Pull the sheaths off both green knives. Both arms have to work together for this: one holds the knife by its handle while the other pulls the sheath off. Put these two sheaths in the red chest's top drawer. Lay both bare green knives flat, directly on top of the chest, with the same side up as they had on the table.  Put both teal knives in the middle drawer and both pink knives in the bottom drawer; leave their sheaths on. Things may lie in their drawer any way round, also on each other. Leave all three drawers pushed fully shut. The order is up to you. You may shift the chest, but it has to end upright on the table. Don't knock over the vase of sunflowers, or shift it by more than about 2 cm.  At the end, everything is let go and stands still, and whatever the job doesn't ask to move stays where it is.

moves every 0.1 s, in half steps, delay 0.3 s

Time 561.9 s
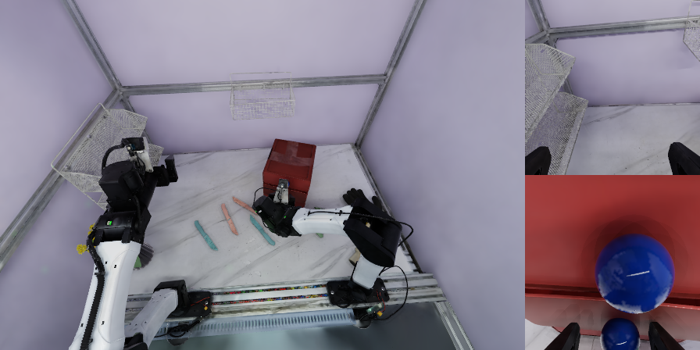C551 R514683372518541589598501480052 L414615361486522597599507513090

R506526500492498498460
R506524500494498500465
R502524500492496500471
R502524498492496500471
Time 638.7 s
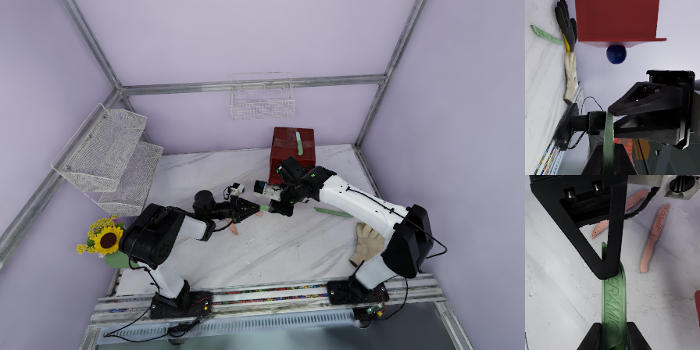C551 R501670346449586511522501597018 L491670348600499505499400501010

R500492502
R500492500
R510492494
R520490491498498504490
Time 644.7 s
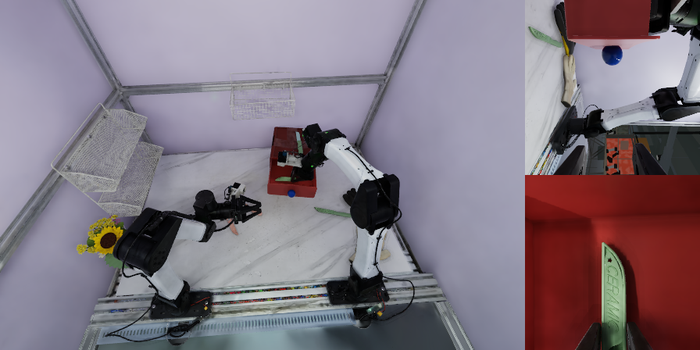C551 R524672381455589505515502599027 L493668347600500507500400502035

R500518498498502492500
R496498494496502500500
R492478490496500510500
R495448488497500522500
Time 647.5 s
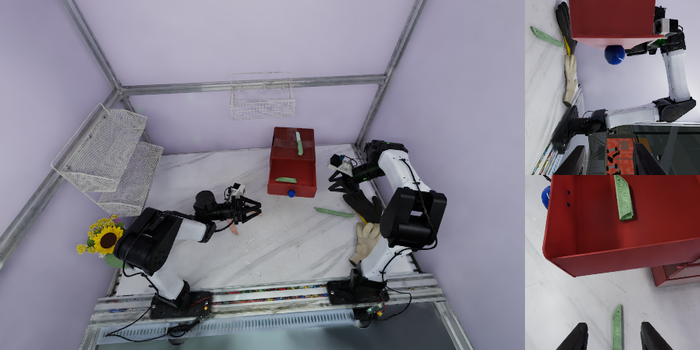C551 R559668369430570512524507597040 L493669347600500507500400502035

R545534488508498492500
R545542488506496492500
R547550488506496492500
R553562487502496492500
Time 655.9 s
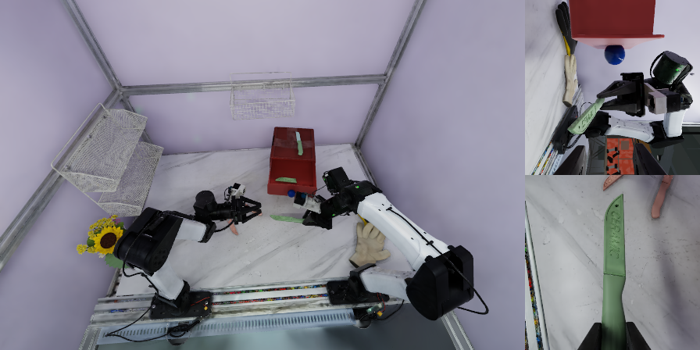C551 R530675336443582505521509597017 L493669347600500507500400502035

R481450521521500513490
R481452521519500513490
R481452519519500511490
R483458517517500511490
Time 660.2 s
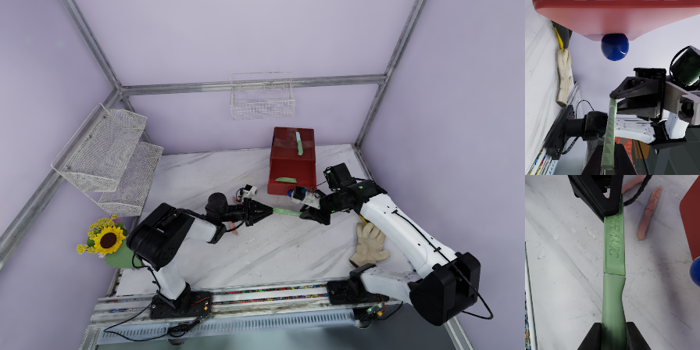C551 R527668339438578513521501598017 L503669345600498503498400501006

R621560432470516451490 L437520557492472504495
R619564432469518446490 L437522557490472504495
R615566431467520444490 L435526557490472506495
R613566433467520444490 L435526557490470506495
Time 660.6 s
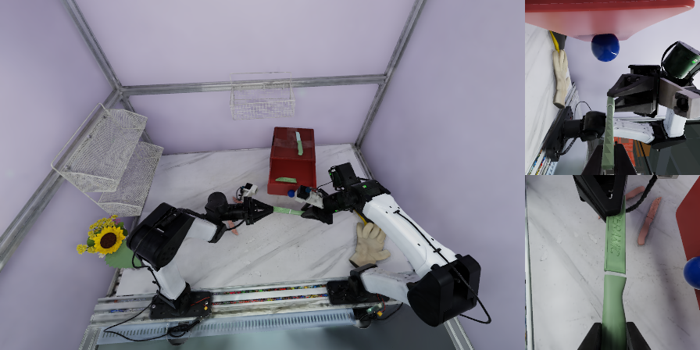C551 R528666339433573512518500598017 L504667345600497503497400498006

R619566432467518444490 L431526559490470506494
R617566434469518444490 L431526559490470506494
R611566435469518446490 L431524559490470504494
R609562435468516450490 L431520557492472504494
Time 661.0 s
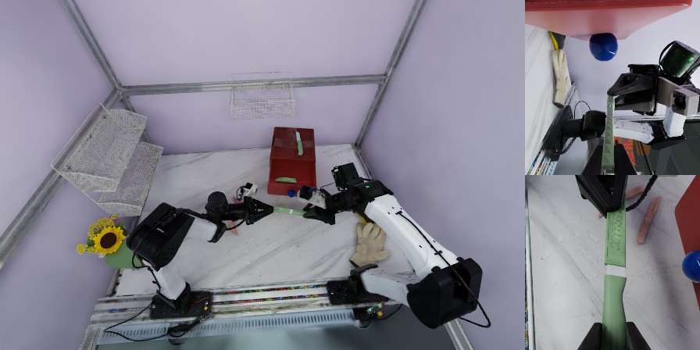C551 R530666339433573512518500598017 L504667345600497502497400498006

R573546439474502467490 L467502524500486500494
R554514465483504483490 L484500495502502500494
R541492480488510491490 L487500483502508500494
R524460493492516500490 L487500477502512500494
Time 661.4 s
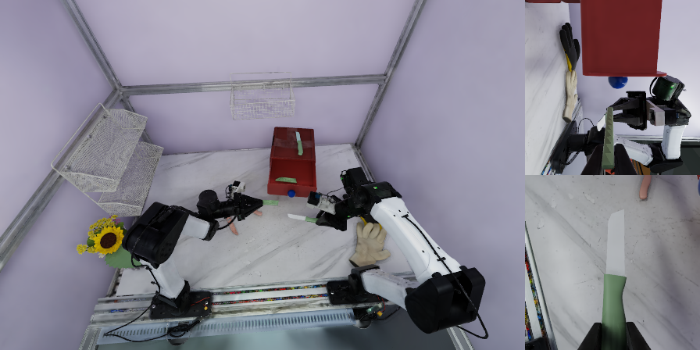C551 R542672334448585509527506596017 L494670354599499516499400503006

R510432506498520506490 L487498469502516500494
R504436506498518508490 L489498469502514500494
R502434508496522510490 L489498469502514500494
R502434508493526512490 L489496469504516498494
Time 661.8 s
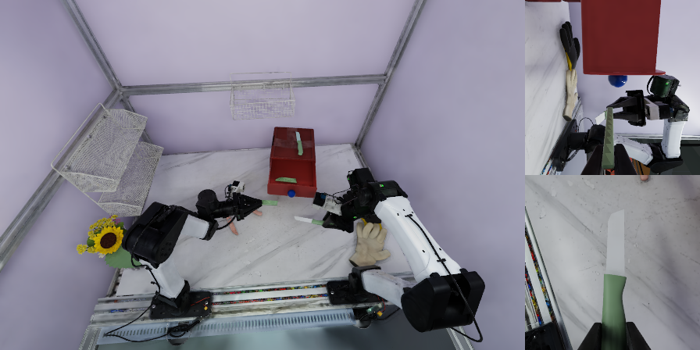C551 R547670333450586509532508594017 L493670353599499514499400503006

R501424516495528512490 L489494469504516498494
R501422522497530514490 L489494473504512498494
R501422526497532514490 L489496479502508500494
R503426526499532512490 L489496483
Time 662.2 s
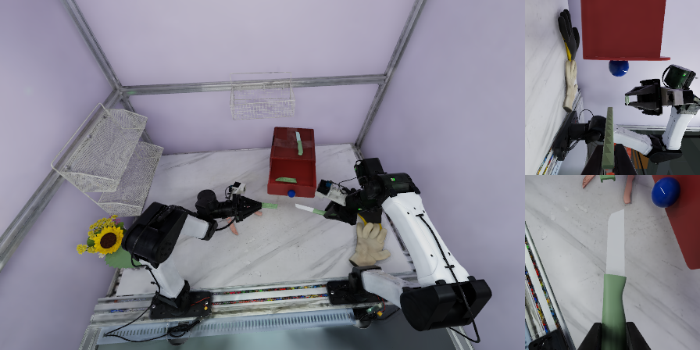C551 R546658336447583517540507591017 L493670351600499509499400503006

R502430538502536510490 L491496488
R504436550504540506490 L491496488
R505448556504540504490 L491496488
R502462574508542498490 L492494490
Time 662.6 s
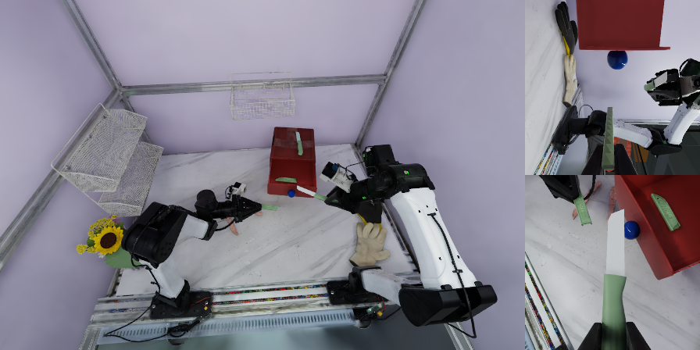C551 R545644341444578528551506586017 L493670349600499506499400502006

R502474590510548496490 L494494494
R502482590510546494490 L498496496
R501490600510548494490
R497496606510550494490
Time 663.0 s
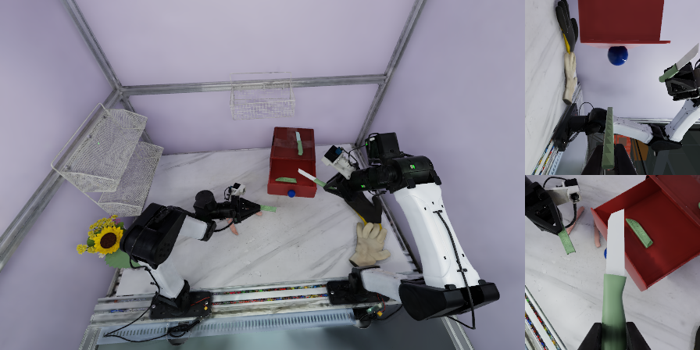C551 R543636348445575538564507577017 L492670348600499505499400503006

R495498600512548495490
R493502604510548492490
R493502606512550493490
R493500604512548495490
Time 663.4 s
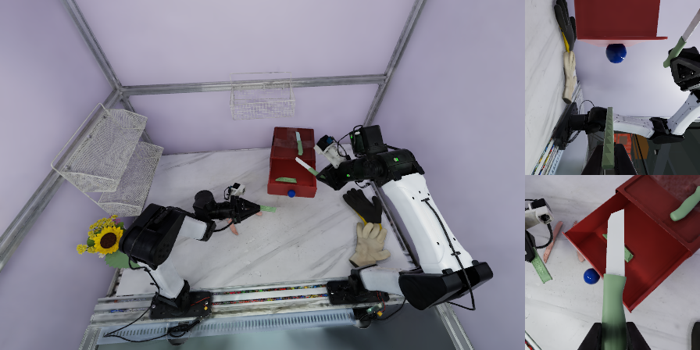C551 R539637359453575546575507565017 L492669348600499504499400502006

R491504604510548494490
R489502604510548494490
R485500607510546494490
R496496582512538495490
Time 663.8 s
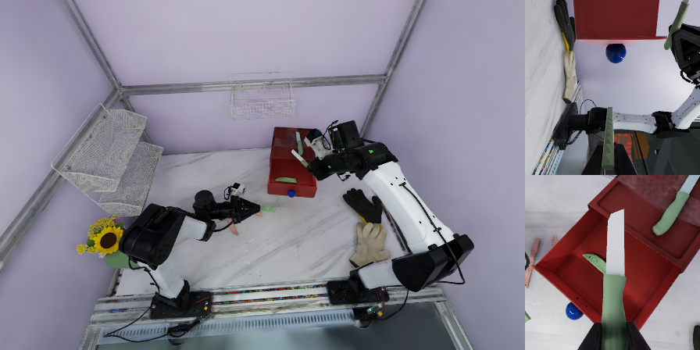C551 R535641370462577552584505554017 L492669348600499504499400502006

R498498582512538495490
R496498584510540494490
R485500599510542494490
R492504580508534494490
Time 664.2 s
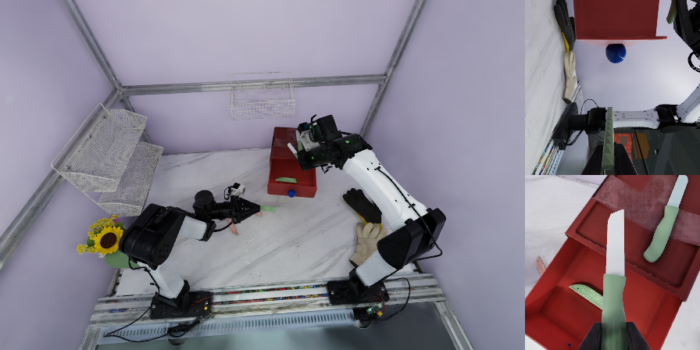C551 R529644382472578556592505540017 L492669348600499504499400502006

R496510576506536492490
R499506572506536492490
R494500578508536492490
R499510566504534490490
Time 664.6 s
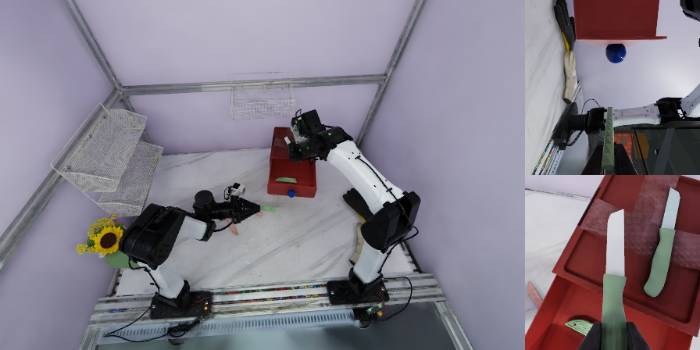C551 R524647394481579559596504526017 L492669348600499504499400502006

R512512543502528490490
R518510533502524490490
R519506531502522490490
R512502537504522490490
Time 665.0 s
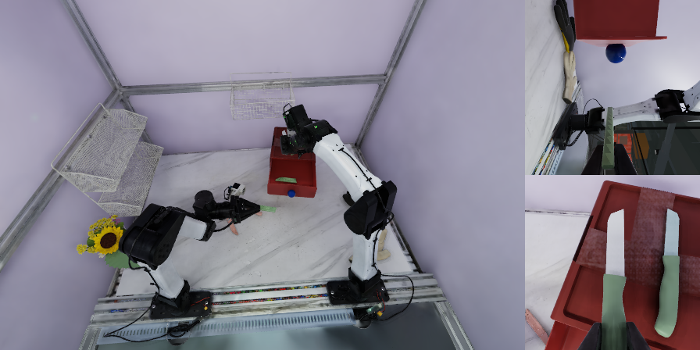C551 R520647403486577562599504516017 L492669348600499504499400502006

R510506535504520490490
R513514527503518488490
R515514525503518488490
R517508527505518488490
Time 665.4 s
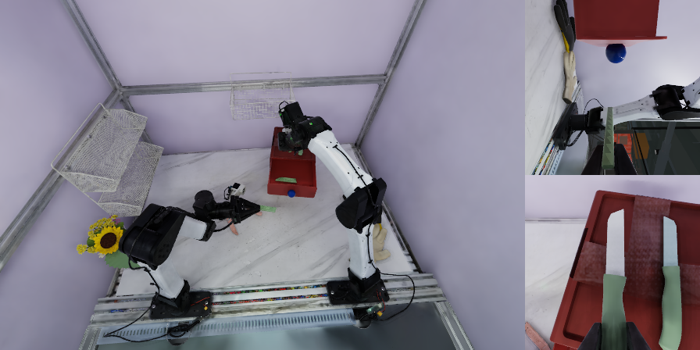C551 R518648408491578562599505509017 L492669348600499504499400502006

R517508529505516488490
R517508523503514488490
R519508517503514488490
R521508511503512488490
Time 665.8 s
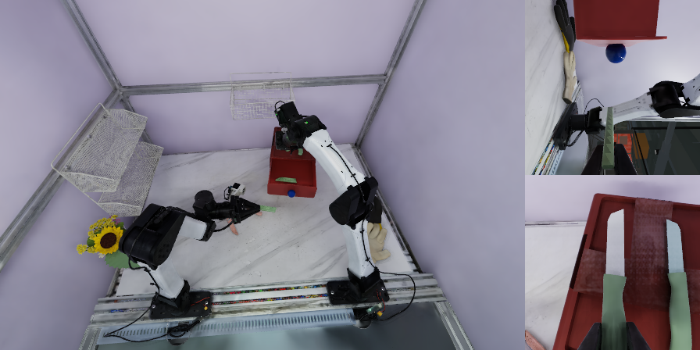C551 R517649411493578562600504505017 L492669348600499504499400502006

R522506509503512488490
R519506511504510490490
R519504511504510490490
R517506511504508490490
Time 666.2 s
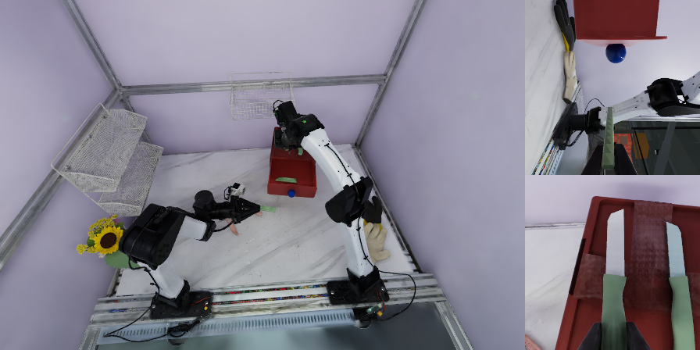C551 R517649412495578562600504504017 L492669348600499504499400502006

R514506511502506492490
R508506508502504494490
R504506506
hold
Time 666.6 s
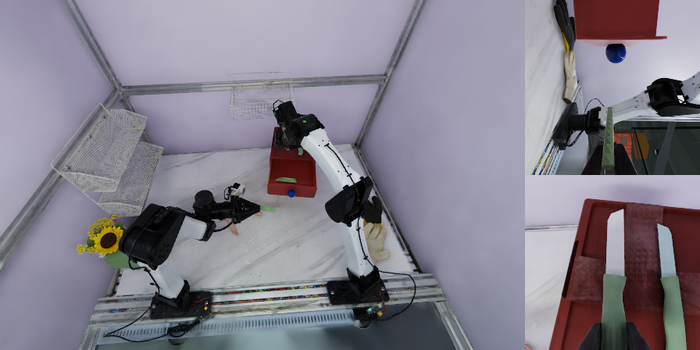C551 R519649412499577563600501501017 L492669348600499504499400502006

R500496502
hold
hold
hold
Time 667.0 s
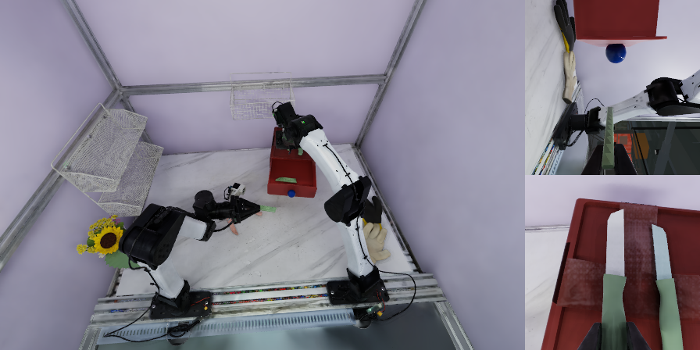C551 R520650413502577563600498499017 L492669348600499504499400502006

hold
R500496498
R500494498
R500494498
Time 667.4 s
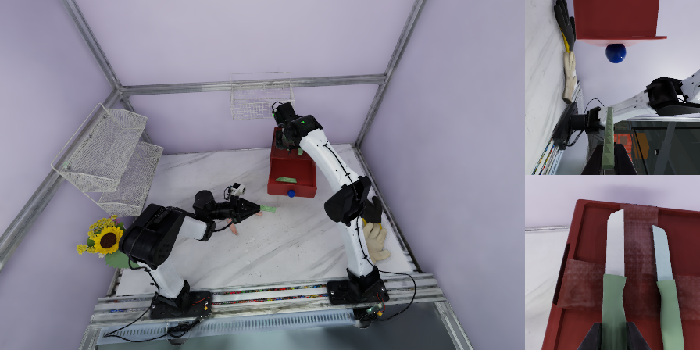C551 R519651413502577564600498499017 L492669348600499504499400502006

R500494498
R500494498
R496496500500498504490
R494500504500496504490
R494510508500494504490
R493518512498492504490
R495524512498494502490
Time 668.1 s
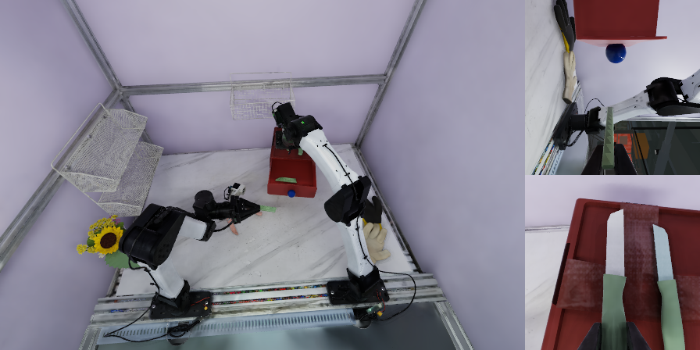C551 R519651413502577563600498499017 L492669348600499504499400502006

R495516512500494502490
R500516510
R504514506
R506506504
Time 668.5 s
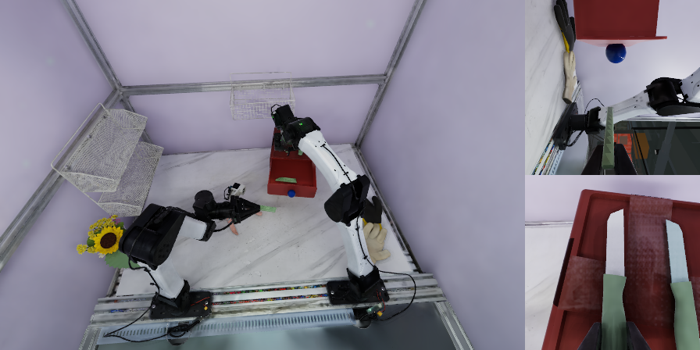C551 R518655414500578562600499502017 L492669348600499504499400502006

R508502498498498502490
R508502498496498500524
R508502496496498500524
R508500496496498500520
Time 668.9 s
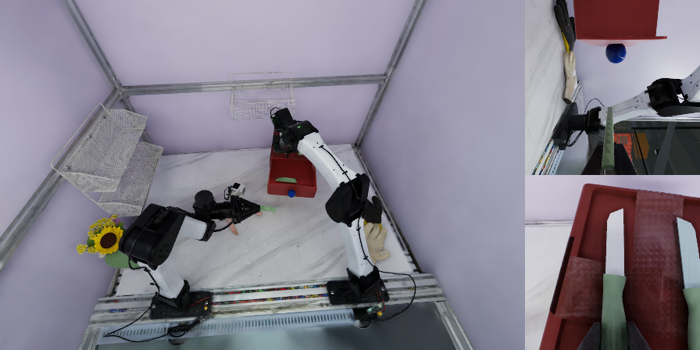C551 R517657415499578563600499503017 L492669348600499504499400502006

R508502496
R508502496
R510502496
R510496490
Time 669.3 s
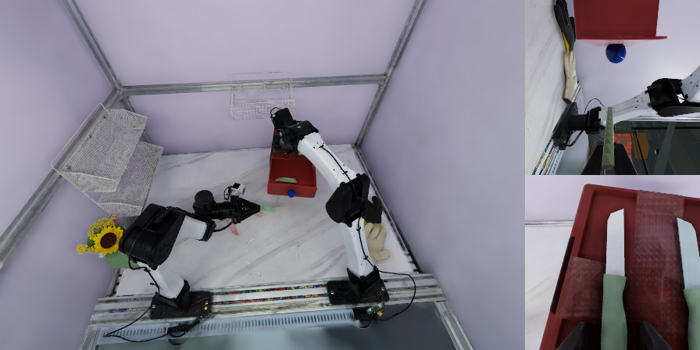C551 R517657415499578563600499503039 L492669348600499504499400502006

R513490483496500498500
R514472469
R514454457
R505436446500496500500
R493416444508490504500
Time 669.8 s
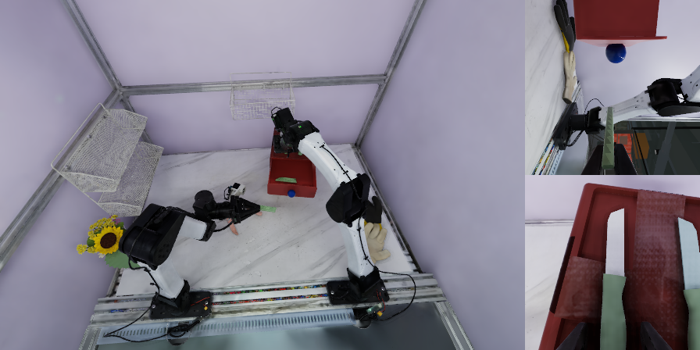C551 R517657415498578562600499504039 L492669348600499504499400502006

R483416435510478508500
R470428424510468508500
R464460412504458506500
R460484412502452504500
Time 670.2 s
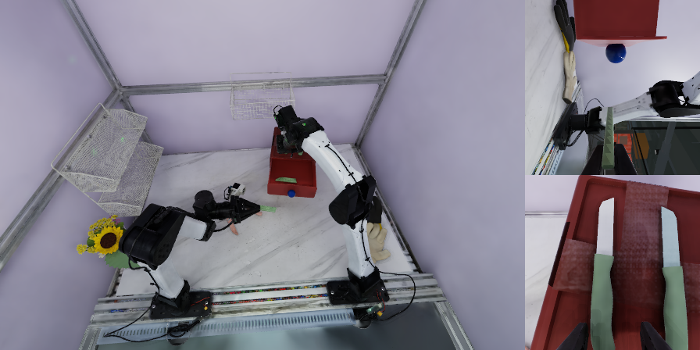C551 R520654410499580560600498504039 L492669348600499504499400502006

R465494440502462504500
R467494442502462504500
R465494438504458504500
R471496445502464504500
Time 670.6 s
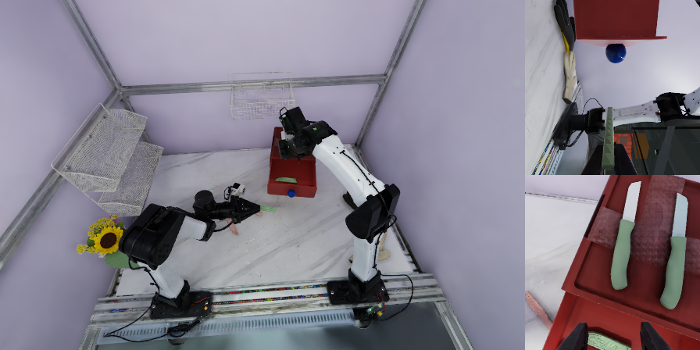C551 R518647394486581558597500523039 L492669348600499504499400502006

R469490434504460504500
R467490428504456504500
R473496439502464504500
R469496432502460504500
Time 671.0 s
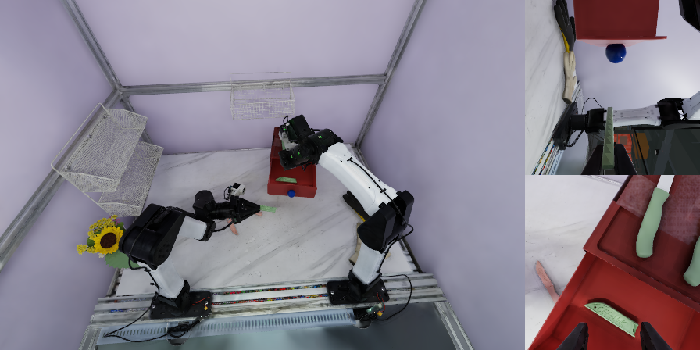C551 R516649385478582552592500539039 L492669348600499504499400502006

R470498426502458504500
R473502439502464502500
R471498433502460502500
R472500427500456502500
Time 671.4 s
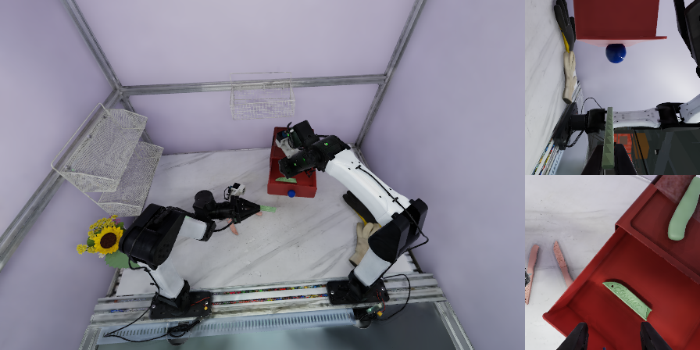C551 R515649375469583547584501554039 L492669348600499504499400502006

R472512411498448500500
R473514403498444500500
R474524409498442498500
R478528421498444498500
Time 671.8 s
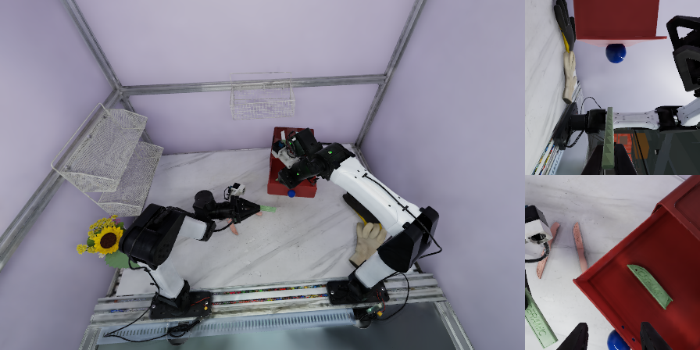C551 R513651365462583540572501569039 L492669348600499504499400502006

R481524443498456498500
R484524451498460500500
R484522455498464500500
R486522457498466500500
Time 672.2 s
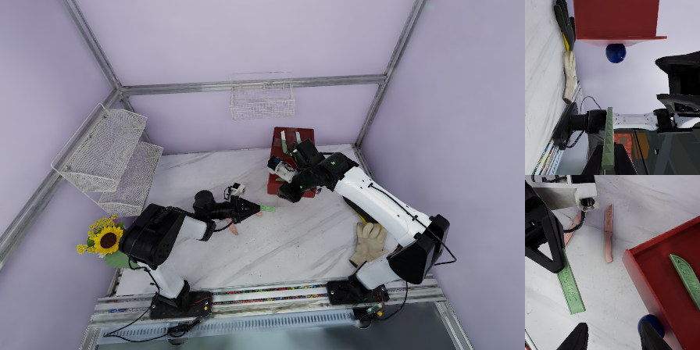C551 R511654354455585528553500585039 L492669348600499504499400502006

R486516463500470502500
R487508469500476502500
R487506471500480502500
R487506473500480504500
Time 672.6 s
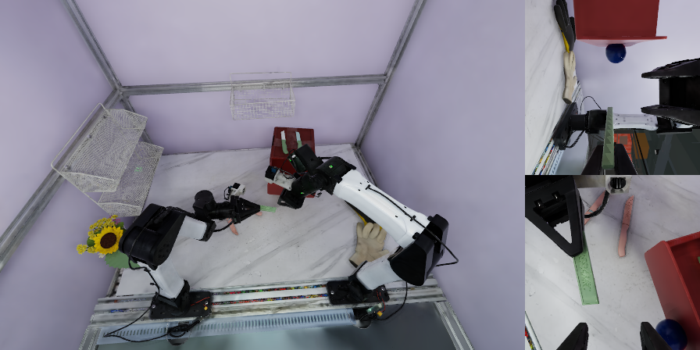C551 R510659349453586520540500592040 L492669348600499504499400502006

R487510469498480502500
R487512469498480502500
R487508471498482502500
R489506475498486504500
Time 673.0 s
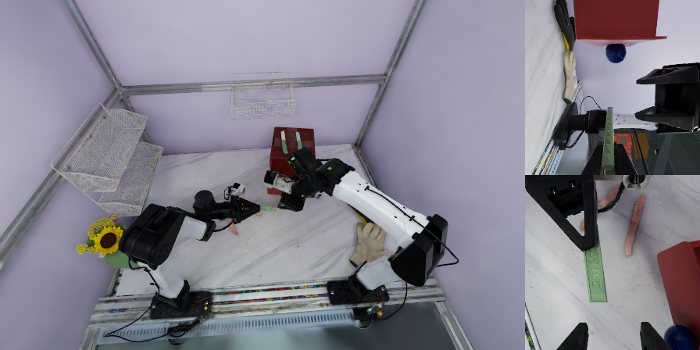C551 R510660347453586517532500595040 L492669348600499504499400502006

R489502479498490504500
R491500482498492504500
R491498484498494504500
R491498486498494504500
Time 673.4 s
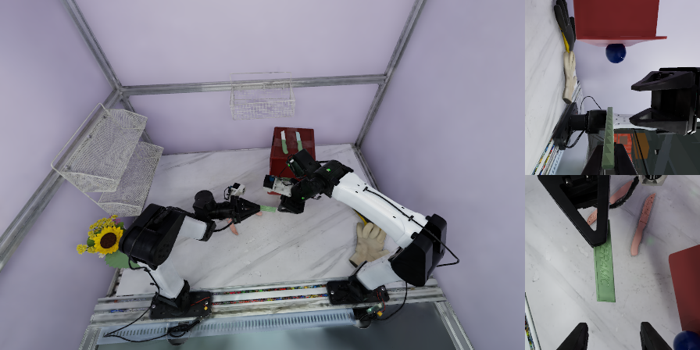C551 R509662345452587514527499596040 L492669348600499504499400502006

R491498486498494504500
R491498488498494504500
R494498490
R496498496
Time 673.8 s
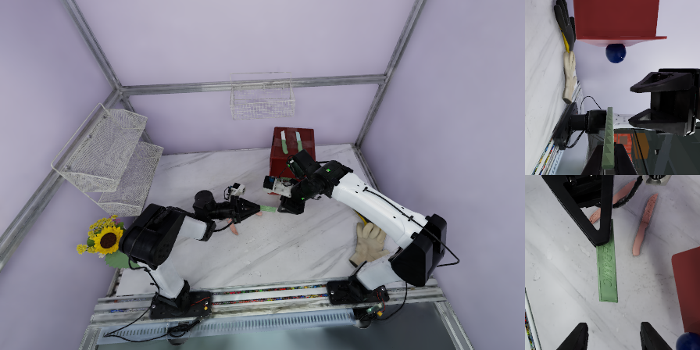C551 R509662344452587513525500597040 L492669348600499504499400502006

hold
hold
hold
R494504506
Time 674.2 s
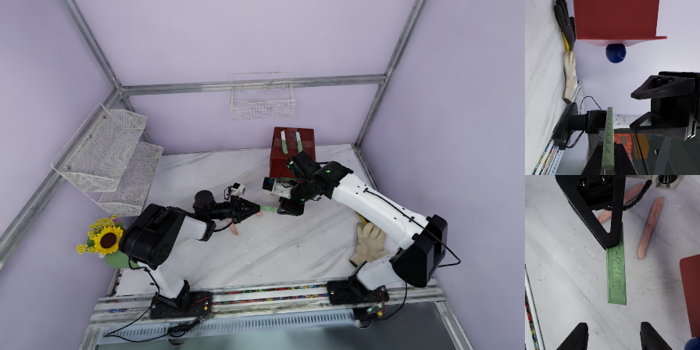C551 R508662343450586511523501597040 L492669348600499504499400502006

R488506509502500502500
R477516513
R471526517
R467538516
R467548516498502496500
R475550515
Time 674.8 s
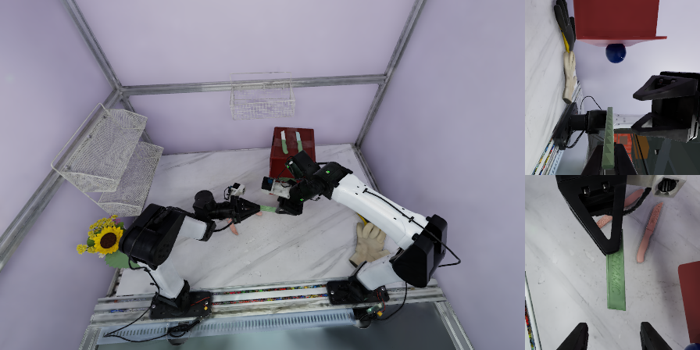C551 R506661343449585512522500598040 L492669348600499504499400502006

R481544515498504496500
R489534516498506496500
R493528514498506494500
R495524512496506494500
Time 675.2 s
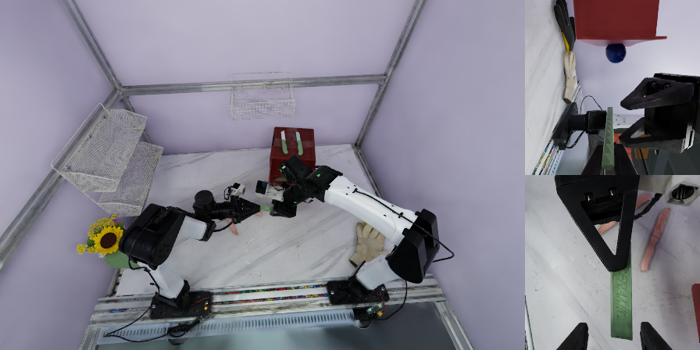C551 R502666343448585510519500598040 L492669348600499504499400502006

R500524510496506494500
R501522512496506494460
R502520510496506494460
R502520508496506496481
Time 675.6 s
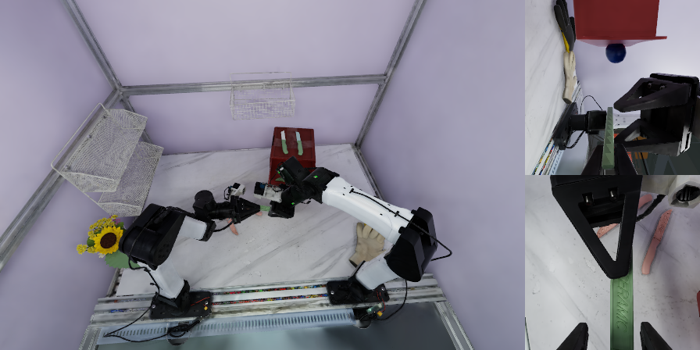C551 R501668344448585510519500598040 L492669348600499504499400502006

R500520506494504496484 L500498504
R500518506496504496484 L500498504
R500518506496504496484 L500498504
R504514508498504494500 L500492496506502498530
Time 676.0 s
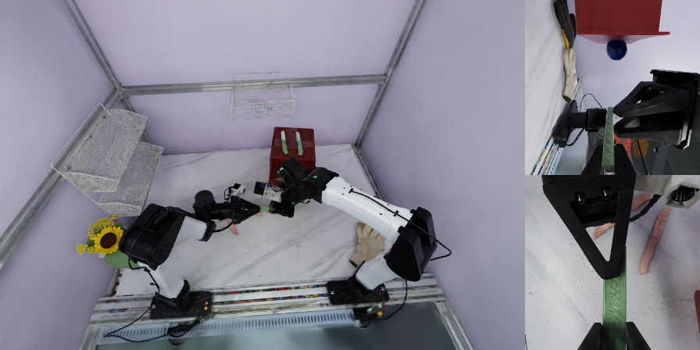C551 R501668344448585511520499598017 L492670347600499503499400503006

R508510506500504494500 L500490496508504496530
R508506504 L500490494508504496522
R500500500500500500500 L500500500500500500500
R500500500500500500500 L500500500500500500500
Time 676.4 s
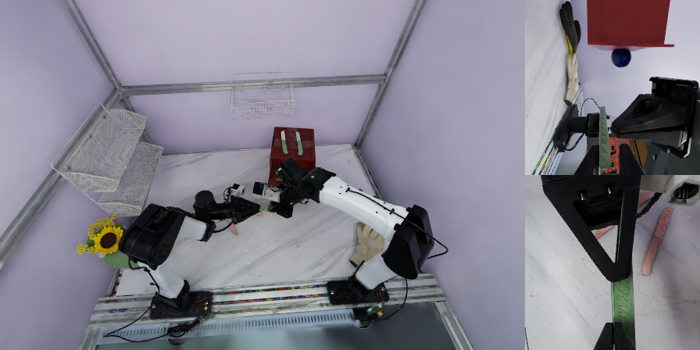C551 R500670345449586509521502598000 L491670348600500506499400504024

hold
hold
hold
L500504502
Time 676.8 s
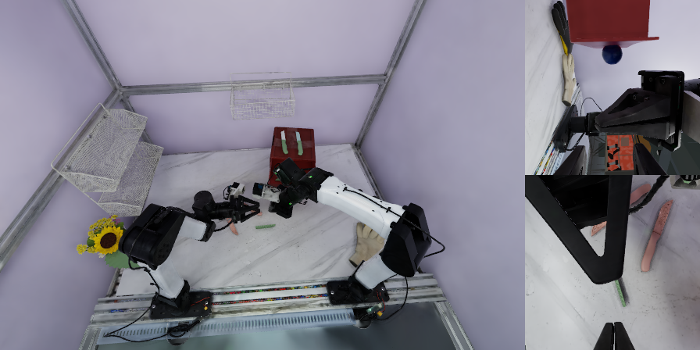C551 R500672345451587510522501598000 L492669348600498505498400499035

L496508510500494502500
L493512516504488504500
L483518529512480509505
L474524539517472511505
L464528550523464515506
L457534554525460519500
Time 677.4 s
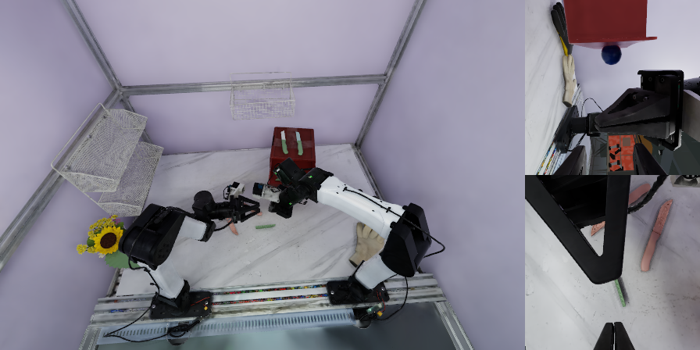C551 R500672346451587510522501598000 L491669348600498506498400497036

L453536556529458521505
L451536556529458523500
L451538556529458525505
L449536558529458527500
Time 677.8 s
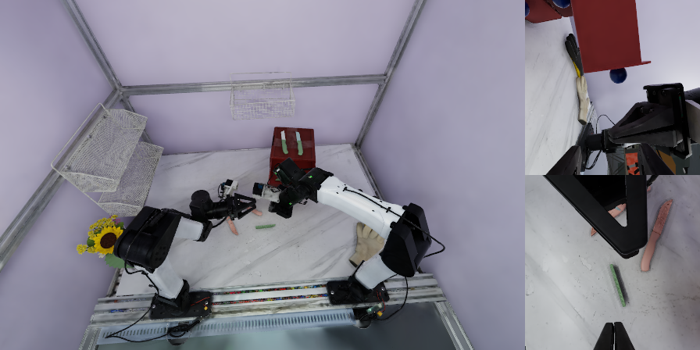C551 R500672346451587510522501598000 L487671354598502520505401485043

L447536556529460529505
L443536553527460531500
L438538547524460533506
L434538541524460535500
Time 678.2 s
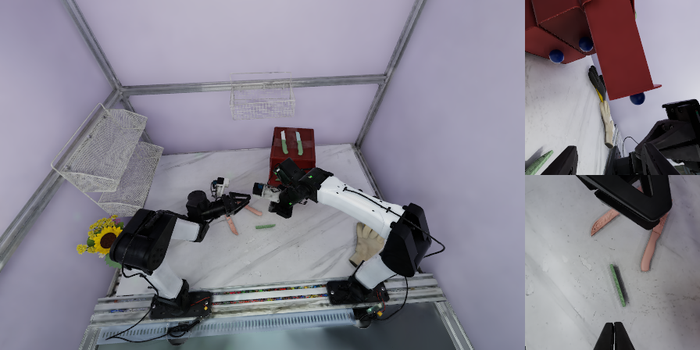C551 R500672346451587510522501598000 L481674362592507538519406471049

L428536537522460537506
L424536534522460539500
R492504500500496498514 L420536532520460539505
R484510501498494494509 L418538530518460541500
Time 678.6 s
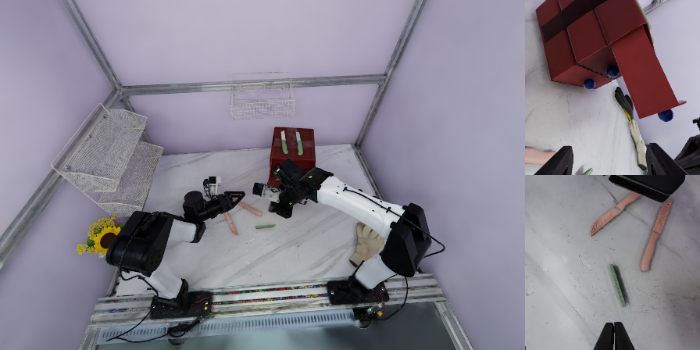C551 R500672346451587510522501598000 L473677368582513555538415464056

R460522504498486490517 L416540530516462543506
R438526507501480486509 L417538528514462543505
R425530510505476486518 L421536526512464541506
R429536513509476486513 L425536522508468538500
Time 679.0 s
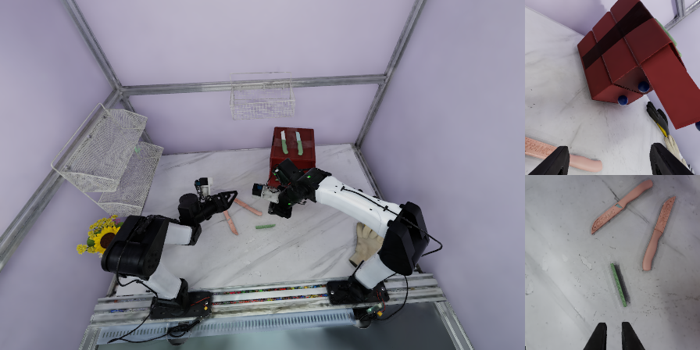C551 R500674345453588508521503598012 L462681372569519570558427463062

R445534513509480488507 L435530517504472534500
R451540514509482488510 L437530515502474534500
R447544515509482488509 L435532513502474534500
R449542514510484490505 L437530511501474530500
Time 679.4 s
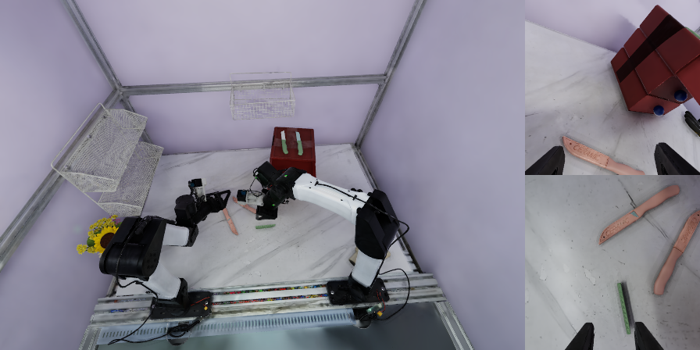C551 R489681346457590501511504599030 L453683376555524580573440467069

R449552512508484490506 L430534509498472534508
R451556512508484490506 L422538504498470538508
R459534516510488494500 L436534501496474532500
R469524515510490496500 L428536495494474534500
